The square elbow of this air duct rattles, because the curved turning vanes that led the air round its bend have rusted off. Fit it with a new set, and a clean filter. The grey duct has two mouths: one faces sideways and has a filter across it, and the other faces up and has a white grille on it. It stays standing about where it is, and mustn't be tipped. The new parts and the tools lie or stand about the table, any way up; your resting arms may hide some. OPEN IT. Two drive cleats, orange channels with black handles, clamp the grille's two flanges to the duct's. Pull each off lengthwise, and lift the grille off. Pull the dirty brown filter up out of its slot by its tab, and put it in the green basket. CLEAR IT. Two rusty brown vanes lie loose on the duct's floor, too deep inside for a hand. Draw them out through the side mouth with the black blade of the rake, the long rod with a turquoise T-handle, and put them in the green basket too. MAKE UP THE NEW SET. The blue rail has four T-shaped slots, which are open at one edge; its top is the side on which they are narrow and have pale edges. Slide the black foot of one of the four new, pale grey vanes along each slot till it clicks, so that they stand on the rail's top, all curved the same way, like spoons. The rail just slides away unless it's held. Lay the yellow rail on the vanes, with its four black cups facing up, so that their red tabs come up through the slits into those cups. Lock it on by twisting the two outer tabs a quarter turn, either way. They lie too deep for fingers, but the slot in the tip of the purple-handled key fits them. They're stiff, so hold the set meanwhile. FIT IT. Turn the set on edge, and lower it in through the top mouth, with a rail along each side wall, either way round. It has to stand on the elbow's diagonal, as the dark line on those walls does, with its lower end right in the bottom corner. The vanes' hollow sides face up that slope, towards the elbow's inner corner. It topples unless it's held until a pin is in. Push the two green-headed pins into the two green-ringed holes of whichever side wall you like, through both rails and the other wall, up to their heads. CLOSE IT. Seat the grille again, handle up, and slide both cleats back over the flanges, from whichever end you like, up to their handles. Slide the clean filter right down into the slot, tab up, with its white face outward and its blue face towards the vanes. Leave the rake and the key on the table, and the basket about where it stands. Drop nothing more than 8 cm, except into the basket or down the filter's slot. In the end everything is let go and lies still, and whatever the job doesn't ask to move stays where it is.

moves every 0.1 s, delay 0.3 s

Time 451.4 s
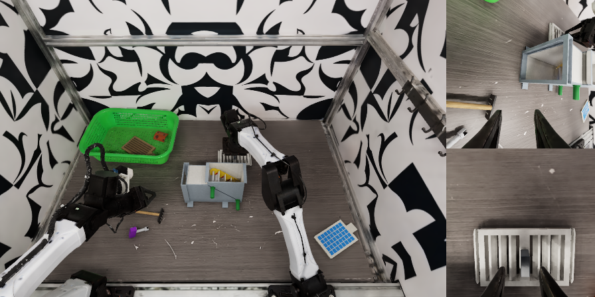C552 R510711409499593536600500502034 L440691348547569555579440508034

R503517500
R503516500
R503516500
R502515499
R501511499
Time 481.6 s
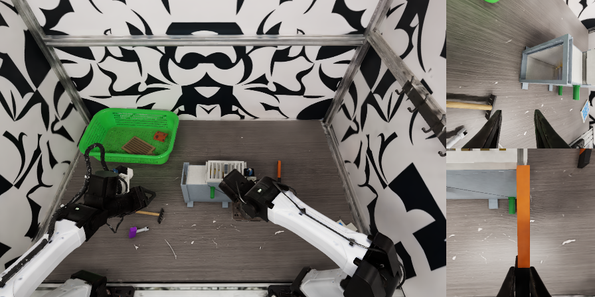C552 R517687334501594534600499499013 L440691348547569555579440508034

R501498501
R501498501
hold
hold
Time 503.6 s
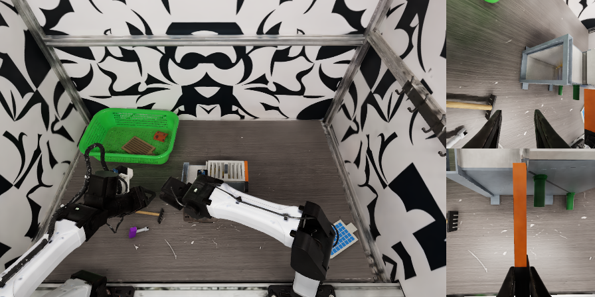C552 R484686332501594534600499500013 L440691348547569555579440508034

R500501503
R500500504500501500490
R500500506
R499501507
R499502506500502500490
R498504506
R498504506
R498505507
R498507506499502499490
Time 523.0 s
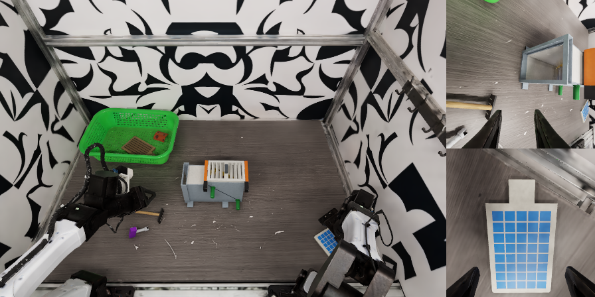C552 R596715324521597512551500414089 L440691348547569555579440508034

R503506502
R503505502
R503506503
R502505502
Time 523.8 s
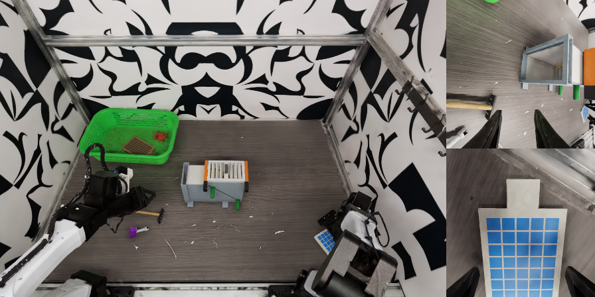C552 R597720324521597512551500414089 L440691348547569555579440508034

R502501501
R502499501
hold
hold
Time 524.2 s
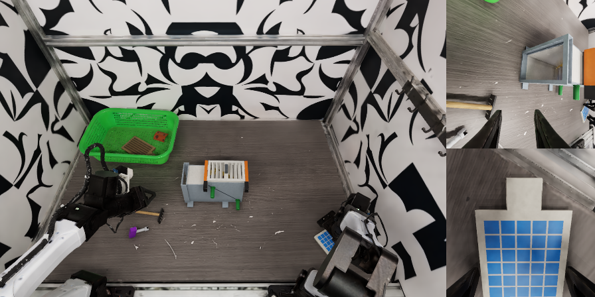C552 R597721325521597512551500414089 L440691348547569555579440508034

hold
R501499500500500500460
R501499500500500500460
R500499500500500500460
R500499500500500500460
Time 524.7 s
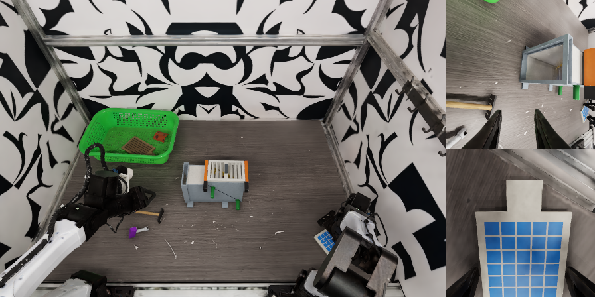C552 R598721325522597512551499414086 L440691348547569555579440508034

R500499500500500500460
hold
hold
hold
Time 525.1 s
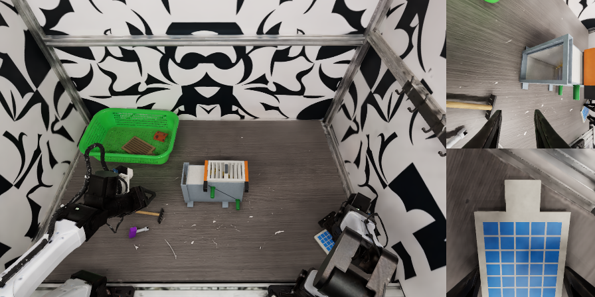C552 R598721325522597512551499414084 L440691348547569555579440508034

hold
R494488508502496500490
R488477516503492500490
R482468524505488499490
R478463530508486499490
R474465528508486501490
R470468524507486503490
R467469524508486504490
R466469524508485504490
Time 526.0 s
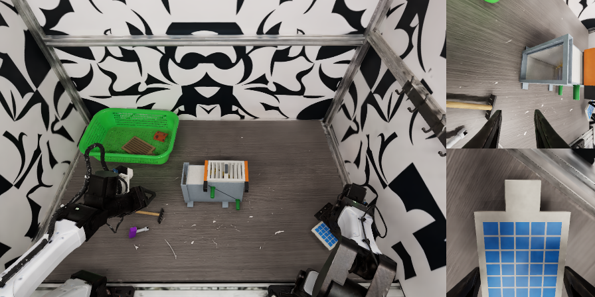C552 R593712332522596520561502421084 L440691348547569555579440508034

R464469523509485504490
R462469522510485504490
R462471520510485504490
R461470519511485505490
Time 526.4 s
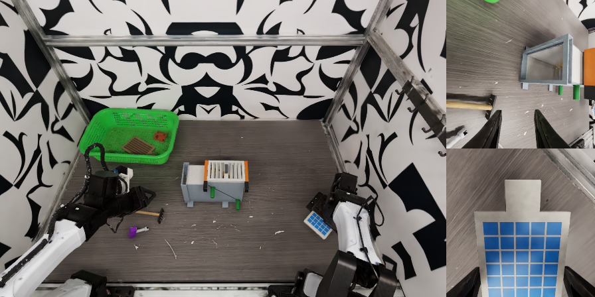C552 R584703339517594529573508432084 L440691348547569555579440508034

R460470518511485505490
R462471517511486505490
R460471516511486505490
R459470514512485506490
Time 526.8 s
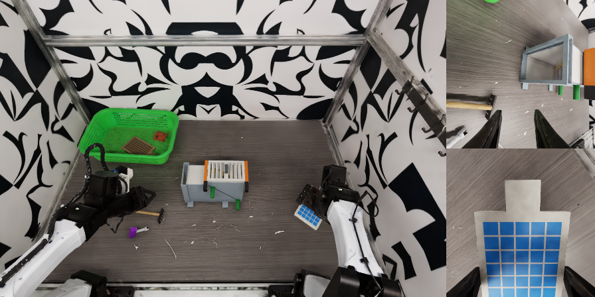C552 R574697344511592537582513444083 L440691348547569555579440508034

R461472513511486506490
R460471511512486506490
R457470511513485506490
R460472510512486506490
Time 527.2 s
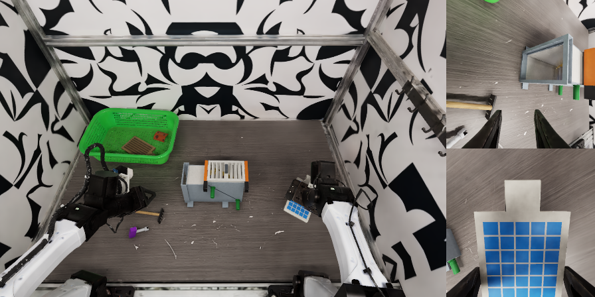C552 R563690347502589545589519459083 L440691348547569555579440508034

R459470510513486507490
R458468510515485508490
R461470509514486508490
R459468508515485509490
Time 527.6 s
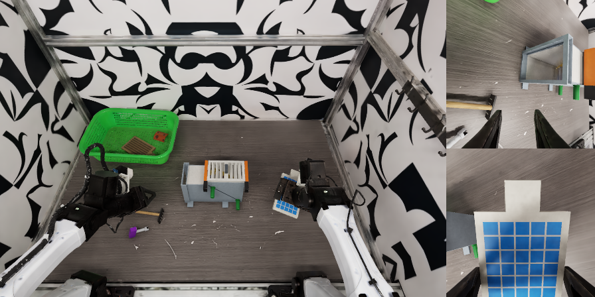C552 R552685348492586551594524475083 L440691348547569555579440508034

R456467508516484509490
R459469507515486508490
R457468506516485509490
R456468504517484509490
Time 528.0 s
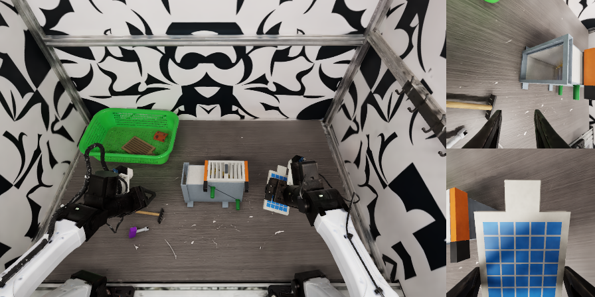C552 R542681348481581555595529490083 L440691348547569555579440508034

R461472504515486509490
R459473501515484509490
R456476499516483509490
R462480498514485508490
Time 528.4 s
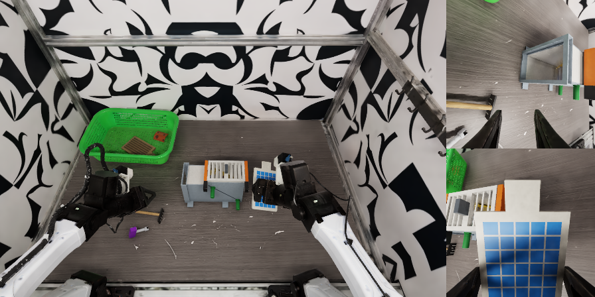C552 R530675348469574559594533508083 L440691348547569555579440508034

R459480496515484509490
R457478495517483510490
R462480496515485509490
R460481495516484511490 L509488503499504501500
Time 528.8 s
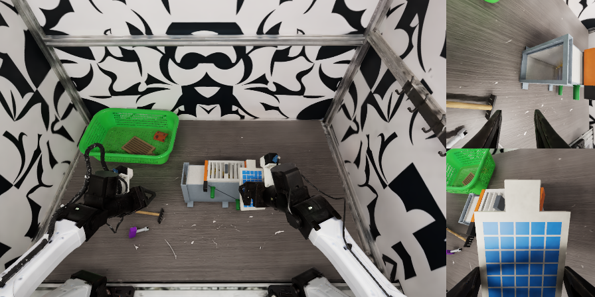C552 R520672346457567561590536524083 L440691348547569555579440508034

R457481494518484512490 L518476505498509502500
R463483494516486511490 L517476506499508501500
R465484494516487511490 L522473504499511502500
R468484496517488512490 L525478499497513503500
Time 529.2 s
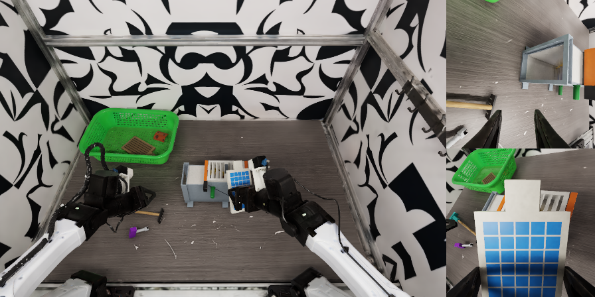C552 R509672343445558560583537541083 L441689349547570554580440508034

R464488492518487512490 L531473501495516504500
R466493491516488512490 L534470500496518503500
R470494493516490513490 L534471497496518504500
R473496495515491513490 L535475493495519504500
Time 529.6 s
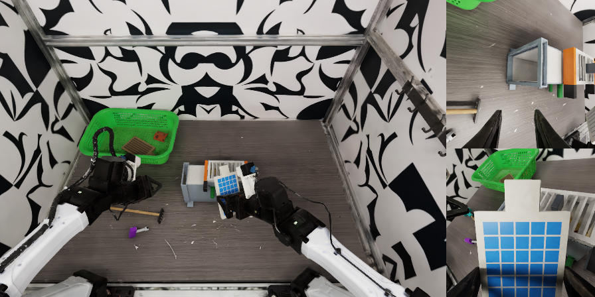C552 R502674341437551558577536552083 L447680352550570550581442500034

R478496496512493512490 L536477490494519504500
R481493497510494511490 L536479489494520504500
R484488498510495511490 L535481487494519504500
R486486498508496510490 L533484485494518504500
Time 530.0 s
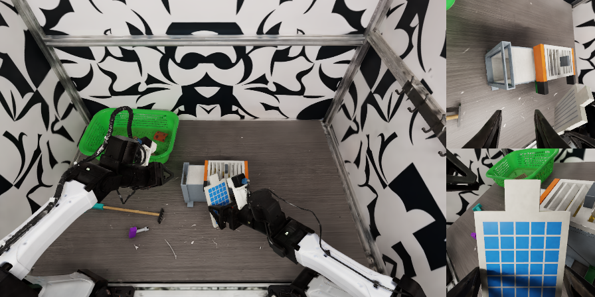C552 R495681337429544555570536562083 L458669354556572541582444487034

R489485498507497508490 L529488484494517504500
R491483499506497507490 L524491484494515504500
R492484499505497507490 L520494485495513503500
R493486498504497506490 L515497486495510503500
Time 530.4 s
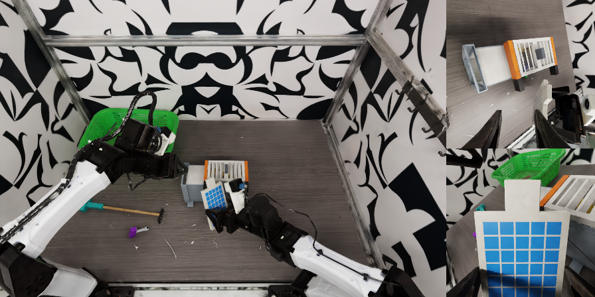C552 R493683337426539555567536565083 L470661354559575529580447474034

R493487498504498506490 L514499487496509502500
R494489498503498505490 L513500489496508502500
R495492498502498504490 L512500490497507501500
R497495499501499503490 L512499491497507501500
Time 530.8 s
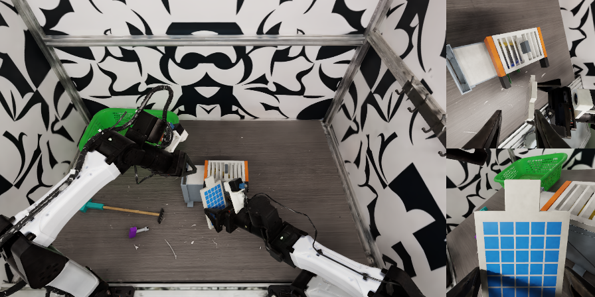C552 R492681337425536556566536566083 L475658352560577522579449467034

R498498499 L512499491497507500500
L513498492497507500500
L511500492497506500500
L508501492497505500500
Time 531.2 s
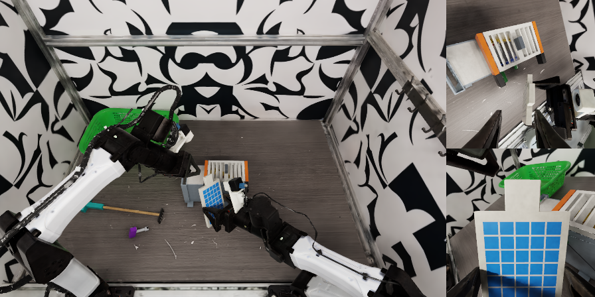C552 R491678337423531556564536568083 L479658350559578518578449463034

L505501493497504500500
L504501494498503500500
L505500495498503500500
L505500495498503500500
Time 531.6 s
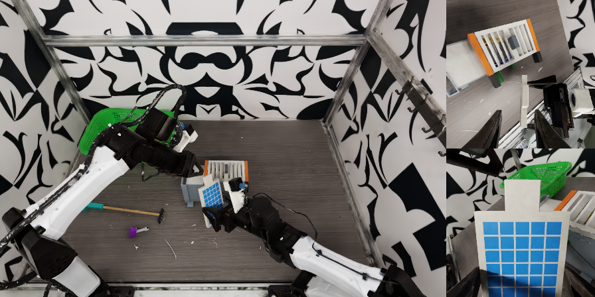C552 R491678337423531555563537568083 L480657350559579516577449461034

L504500496498502500500
L502501497
L501501498
hold
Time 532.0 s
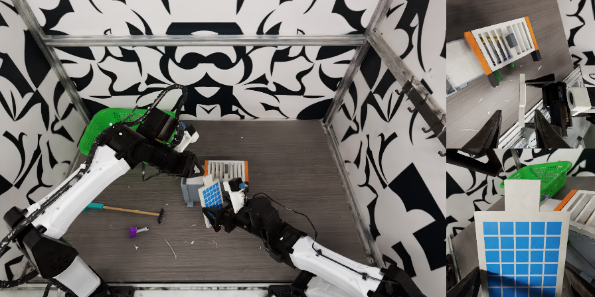C552 R491679337423531555563537568083 L481657349560579514576449460034

hold
hold
hold
hold
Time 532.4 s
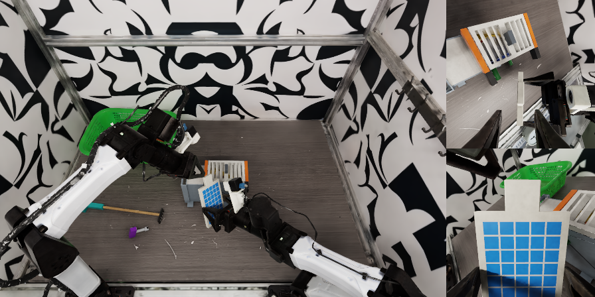C552 R491679337423531555563537568083 L481658348560579512576449460034

L506506501502500499500
L510511502503499498500
L512515502503499498500
L508511503503498498500
L506505506504497498500
L505504507504496498500
L504506506503496499500
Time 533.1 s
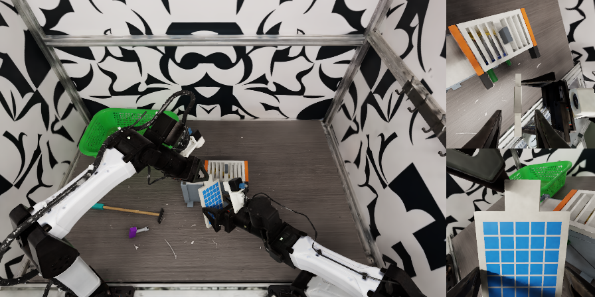C552 R491679337423531555563537568083 L485661347560579511575448459034

L503508505502497500500
L502507505502497500500
L503509505502497500500
L502511505501497501500
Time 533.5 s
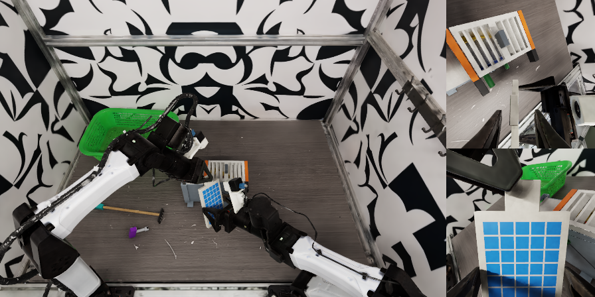C552 R491679337423531555563537568083 L487663348562577513574448458034

L501509505501497501500
L499507505501496501500
L498508505501496501500
L498508504501497502500
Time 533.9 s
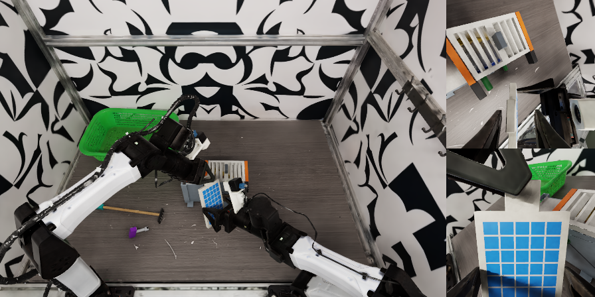C552 R491679337423531555564537568083 L489664348563577513573447457034

L497508503500497502500
L498504503
L498503502
L499501501
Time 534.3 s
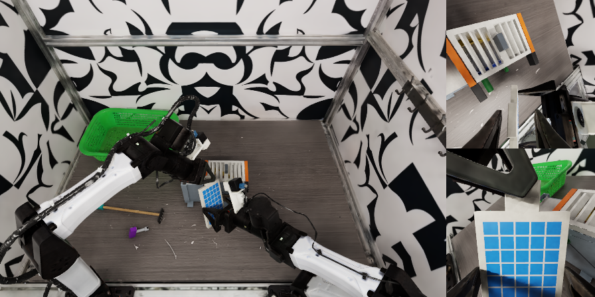C552 R491679337423531555564537568083 L489665349562577515574448458034

hold
hold
hold
L500500500500500500466
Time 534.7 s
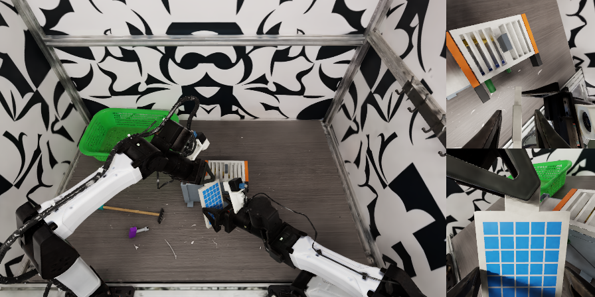C552 R491679337423531555564537568083 L488666350561578516576449459034

L500500500500500500466
L500500500500500500486
L500500500500500500493
L500500500500500500493
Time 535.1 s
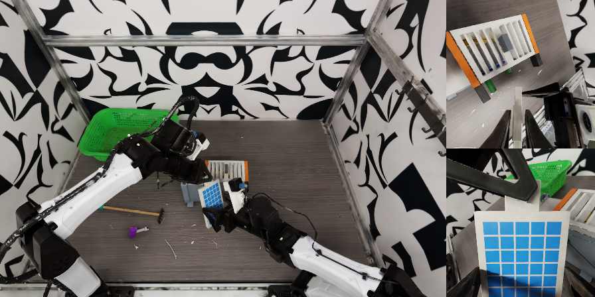C552 R491679336423531555563537568083 L488666350561578516576449459011

L500500500500500500493
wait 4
R500500500500500500514
R500499500500500500508
R500499500500500500507
hold
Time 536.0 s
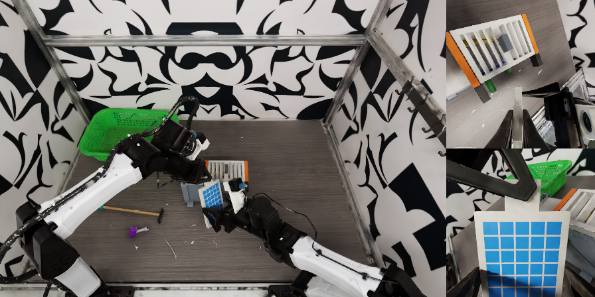C552 R491679336423531555563537568084 L488666350561578516576449459008

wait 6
R507497497
R513495494
R520491489
R523493485
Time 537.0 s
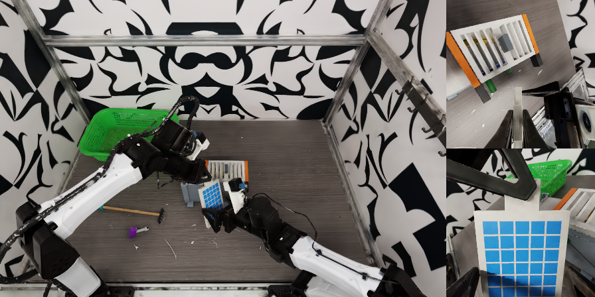C552 R491679336423532555564537568089 L488666350561578516576449459009

R522501485
R519507487498500496500
R512513492497500495500 L497486505503498499492
R507514496497500495500 L495473511506495499492
